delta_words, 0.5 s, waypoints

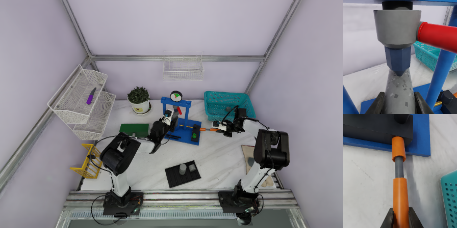R 317 801 514, -51 79 35, 18 -30 94, 18. L 17 698 547, 50 8 86, 86 0 -50, 36. Camera 869, 0 77 63, 100 0 0

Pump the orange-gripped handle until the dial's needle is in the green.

R left 10 up 7 away 2 tipnear 3 cw 1 tipright 6 close 14 L down 7 tipnear 2 tipleft 1 close 10
